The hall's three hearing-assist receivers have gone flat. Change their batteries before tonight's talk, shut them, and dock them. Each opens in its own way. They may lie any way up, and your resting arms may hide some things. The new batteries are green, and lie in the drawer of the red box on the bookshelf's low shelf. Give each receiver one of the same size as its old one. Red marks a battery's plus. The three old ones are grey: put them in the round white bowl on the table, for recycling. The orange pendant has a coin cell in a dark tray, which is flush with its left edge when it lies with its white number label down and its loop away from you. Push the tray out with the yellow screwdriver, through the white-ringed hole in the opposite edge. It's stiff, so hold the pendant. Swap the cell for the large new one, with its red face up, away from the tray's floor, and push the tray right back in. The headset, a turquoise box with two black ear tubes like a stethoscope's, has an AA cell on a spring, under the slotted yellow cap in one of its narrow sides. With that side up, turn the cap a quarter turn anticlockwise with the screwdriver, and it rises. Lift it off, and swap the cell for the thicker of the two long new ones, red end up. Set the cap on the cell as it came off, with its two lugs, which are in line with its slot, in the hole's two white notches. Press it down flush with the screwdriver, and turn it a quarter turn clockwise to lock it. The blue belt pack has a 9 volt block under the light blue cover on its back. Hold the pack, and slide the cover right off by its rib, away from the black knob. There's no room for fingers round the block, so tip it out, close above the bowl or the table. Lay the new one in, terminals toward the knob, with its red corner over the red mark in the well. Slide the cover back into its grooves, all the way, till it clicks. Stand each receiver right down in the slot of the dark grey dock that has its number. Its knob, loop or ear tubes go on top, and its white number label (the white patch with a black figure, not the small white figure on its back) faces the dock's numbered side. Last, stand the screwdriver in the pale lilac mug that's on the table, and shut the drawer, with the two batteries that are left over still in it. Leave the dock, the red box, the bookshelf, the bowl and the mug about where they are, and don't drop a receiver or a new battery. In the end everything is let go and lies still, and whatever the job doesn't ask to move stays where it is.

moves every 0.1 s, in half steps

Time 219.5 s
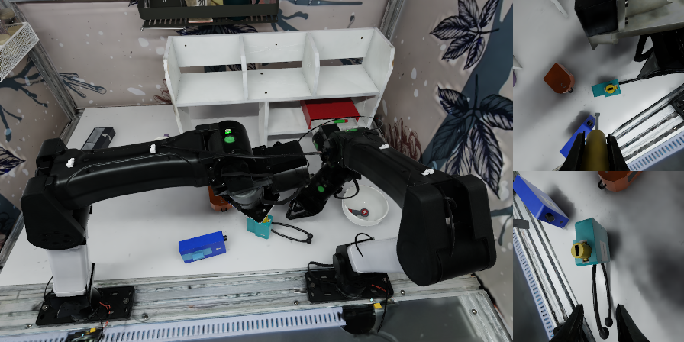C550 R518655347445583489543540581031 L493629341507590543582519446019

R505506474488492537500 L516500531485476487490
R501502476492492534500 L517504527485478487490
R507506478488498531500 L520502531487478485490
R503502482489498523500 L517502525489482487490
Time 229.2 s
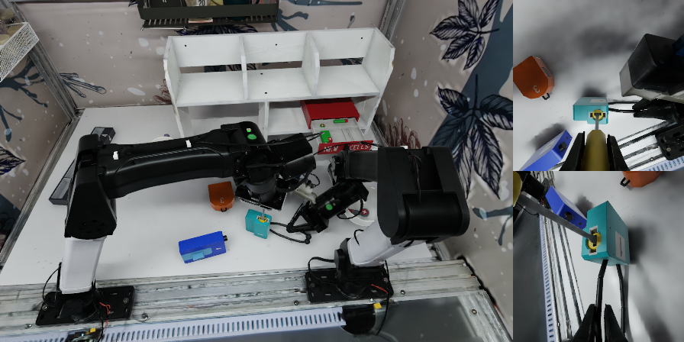C550 R515664341425562479527559576007 L499642349510594533593503465019

L492500500498514496490
L494500500498530498490
L498500496498546500490
L498502496496552502490
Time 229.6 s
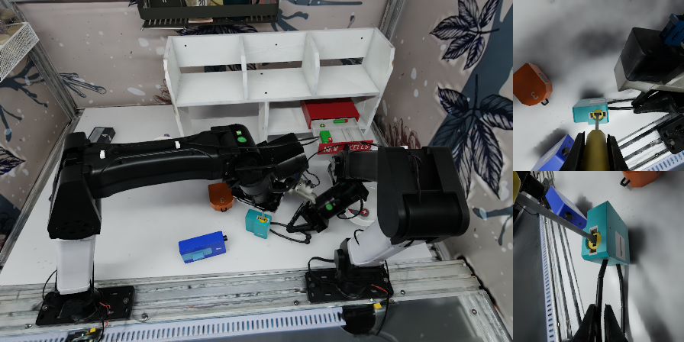C550 R515664341425562479527559576007 L499642348516593533588501453019

L500502498496556502490
L500502498496558502490
L500502496496560502490
L500502496496560502490
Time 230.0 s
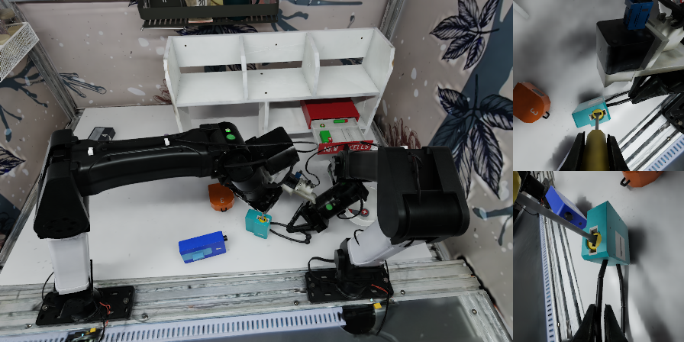C550 R515664341425562479527559576007 L499642348523593528575501434019

L500504496496560504490
L500504496496560504490
L498504494496560502490
L498504494496560502490
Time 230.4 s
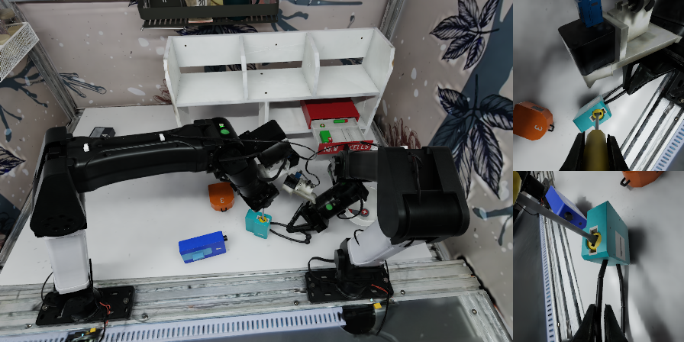C550 R515664341425562479527559576007 L499642348530594519552501415019

L498504494496560502490
L498504494496562502490
L498504492498562502490
L498504492498562502490
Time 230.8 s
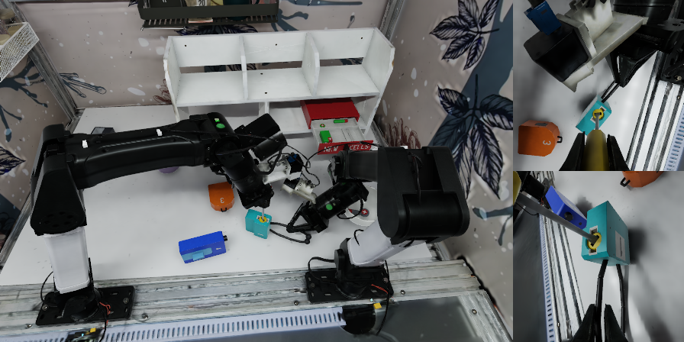C550 R515664341425562479527559576007 L500642348534594511527501404019

L496504492496560502490
L496508494496560502490
L498508494496560504490
L498510494496560504490
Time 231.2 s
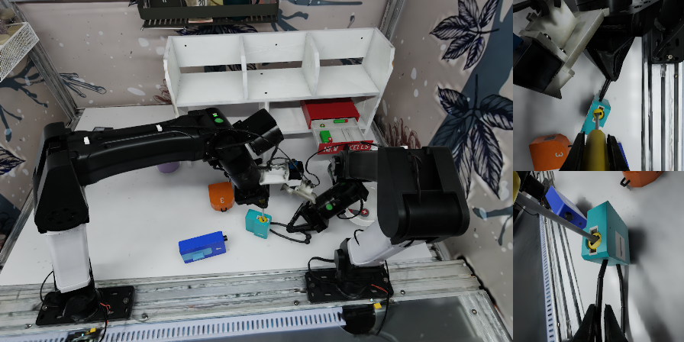C550 R515664341425562479527559576007 L499642348536593503504502400019

L496510494496560504490
L496512494494560504490
L496512496494560504490
L496512496494560504490
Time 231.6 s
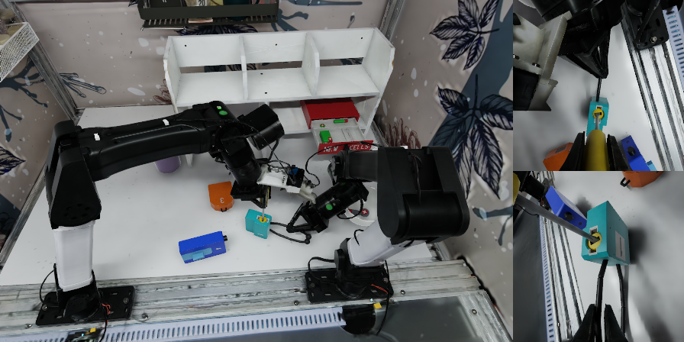C550 R515664341425562479527559576007 L500642348535594493477502403019

L494512494494560504490
L494514494494562504490
L494512496494546504490
L494514496494530504490
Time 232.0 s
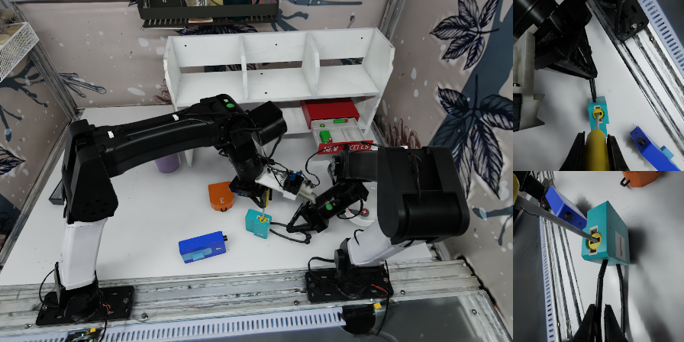C550 R515664341425562479527559576007 L500642347531594484451501413019

L494514496494516504490
L494514498494508504490
L500500500500500500490
hold
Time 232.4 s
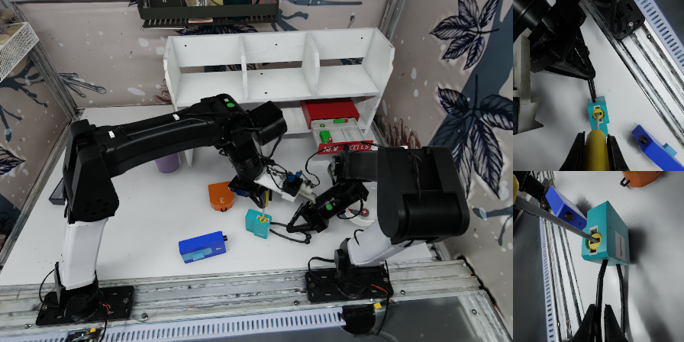C550 R515664341425562479527559576007 L500642347531594483448502415019

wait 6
L500500498500494500490
L502498496500490500490
L502498496500484500490
L502496496500482500490
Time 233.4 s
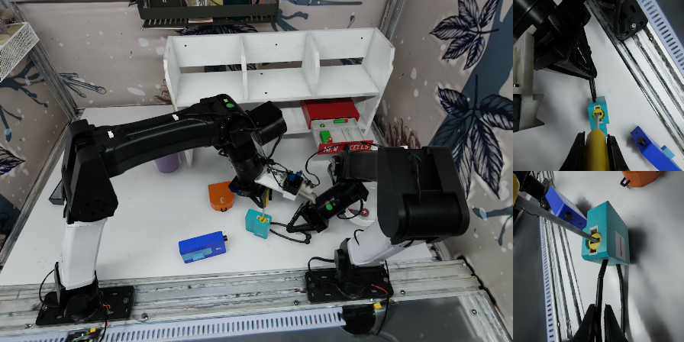C550 R515664341424562479527559576007 L500642347531594484452501412019

L500482498502486500490
L500468498502490500490
L500452496
L500438498
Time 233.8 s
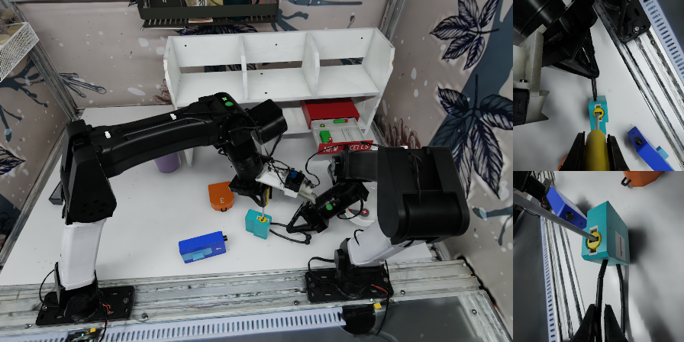C550 R515663341424562478527560576007 L500639348532594487456502410019

L500450498
R500502506 L498472494
R500504508 L495494490494500504490
R500504508 L497496490494500502490
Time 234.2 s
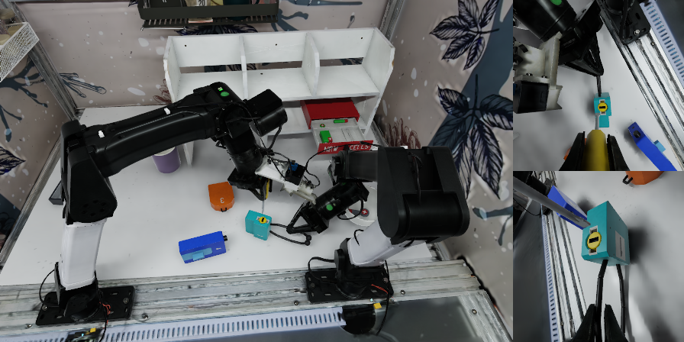C550 R515663340424561478527560575007 L499635348532594488457503410019

R500504508 L502492492
R500502508 L504488492
R500502506 L504488492
R500502504 L504492494
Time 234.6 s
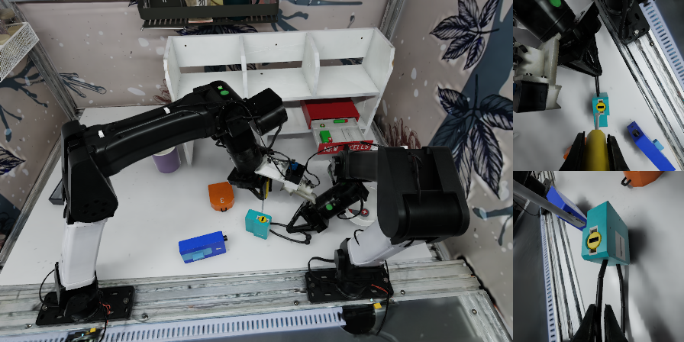C550 R515664341424562479527559576007 L499635348532594488457503410019

L502496492
L502498494
L504498494
L502498496
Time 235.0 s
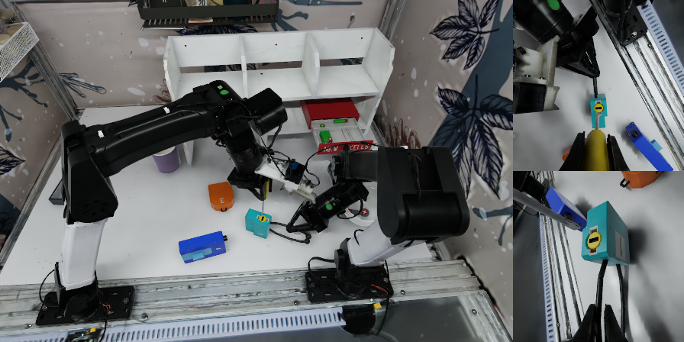C550 R515664341424562479527558577007 L499634348532594487457502410019

hold
hold
hold
hold
L484478505
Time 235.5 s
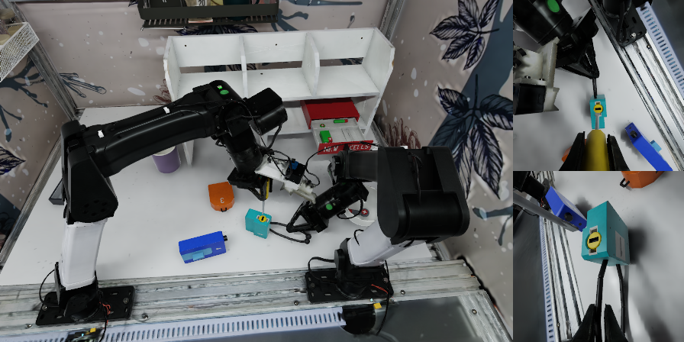C550 R515664341424562479527559577007 L500634347532594487457502410019

L465454512
L451434515500498500490
R500480498 L436442527494490492490
R500462500 L424458530489482485490
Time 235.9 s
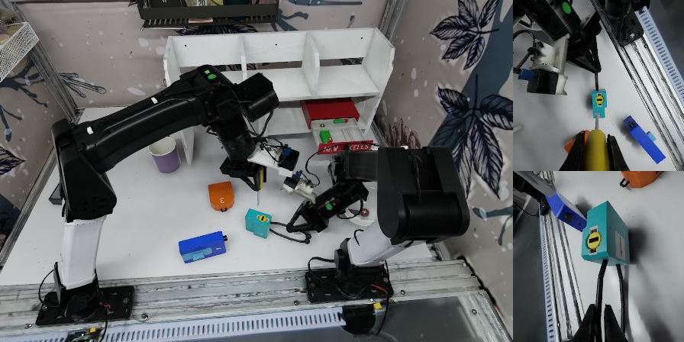C550 R515664341424562479527559576007 L496628350534593486459502409019

R497454516500510498494 L418474532483476477490
R494454530498518498494 L428474534484472469490
R490466545496530500494 L444474537484472461490
R487474559494538502494 L452476539484470459490
